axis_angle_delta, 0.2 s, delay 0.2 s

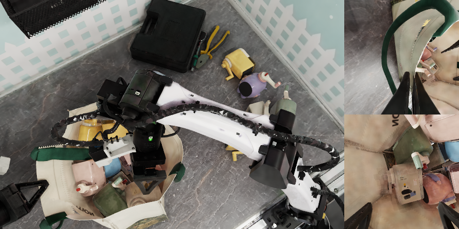R 278 6 176, -39 42 -82, 82 -24 -52, 94. L 367 210 187, 21 -76 -62, -22 -65 73, 4. Camera 160 1 820, 29 -18 -94, -53 -85 0

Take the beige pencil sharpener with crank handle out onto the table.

right position: -0.1 1.3 -1.0; rotation: 0.91 0.21 0.36 7.3; gripper: 9.5
left position: 0.0 0.0 0.0; gripper: 0.0
